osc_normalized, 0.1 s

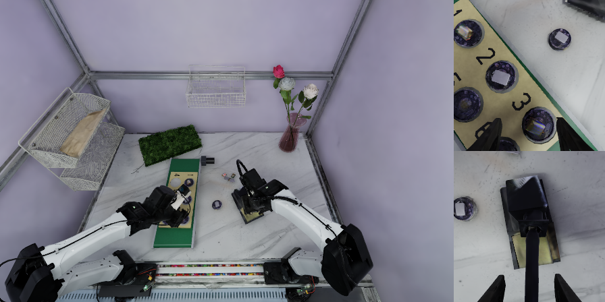R 230 -169 112, 29 8 -95, 21 -98 -2, 51. L 212 123 102, 42 -36 -83, -65 -76 0, 57. Camera -126 -59 897, 63 -1 -77, -1 -100 0

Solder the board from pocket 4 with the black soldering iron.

[-0.016, -0.005, 0.010, -0.005, 0.011, 0.000, 0.37, 0.000, 0.000, 0.000, 0.000, 0.000, 0.000, -0.24]
